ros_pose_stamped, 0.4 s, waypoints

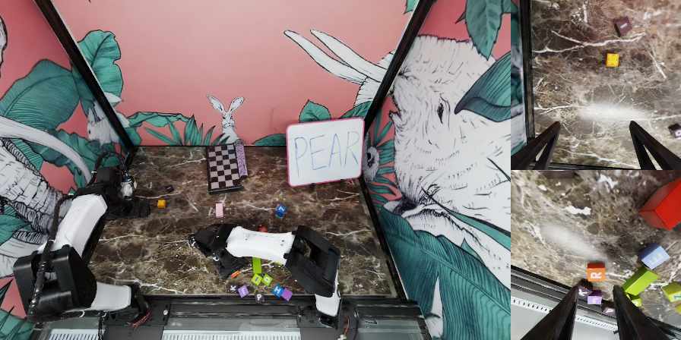R 127 5 53, -2 0 -100, 54 -84 -1, 48. L 296 366 127, 28 3 -96, 11 -99 0, 93. Camera -111 -73 895, 62 1 -78, 1 -100 0
right_pose: {position: {x: 0.1270, y: 0.0054, z: 0.0528}, orientation: {x: -0.960, y: -0.280, z: 0.008, w: 0.000}}
right_gripper: {position: 0.0480}
left_pose: {position: {x: 0.2960, y: 0.3665, z: 0.1273}, orientation: {x: -0.988, y: -0.055, z: -0.144, w: 0.006}}
left_gripper: {position: 0.0930}

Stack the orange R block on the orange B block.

right_pose: {position: {x: 0.1288, y: 0.0076, z: 0.0206}, orientation: {x: -0.960, y: -0.280, z: 0.001, w: 0.001}}
right_gripper: {position: 0.0487}
left_pose: {position: {x: 0.2959, y: 0.3664, z: 0.1270}, orientation: {x: -0.988, y: -0.055, z: -0.144, w: 0.006}}
